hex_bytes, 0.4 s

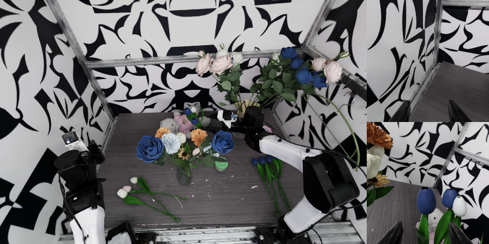R 89 529 470, -97 5 25, 21 -38 90, 50. L -381 499 340, -45 23 87, 89 0 46, 41. Camera 824, -2 74 67, 100 3 0

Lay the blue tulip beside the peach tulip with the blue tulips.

7FF80280680F8027FC75580080080080080080091E
